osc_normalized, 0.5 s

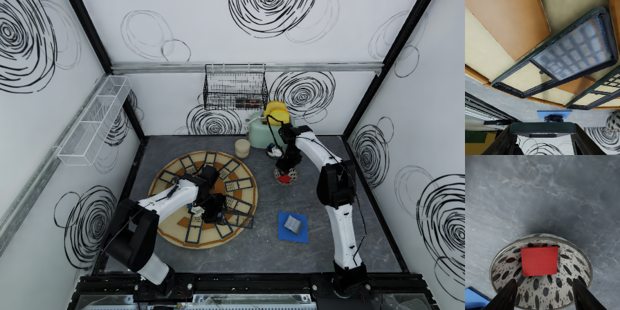R 459 -179 76, 3 1 -100, 70 -72 1, 59. L 228 104 89, -8 -47 -88, 99 -16 -1, 54. Camera -123 66 885, 64 0 -77, 0 -100 0

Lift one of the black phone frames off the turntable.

[-0.112, 0.006, 0.153, -0.008, -0.001, 0.031, -0.38, 0.000, 0.000, 0.000, 0.000, 0.000, 0.000, 0.10]
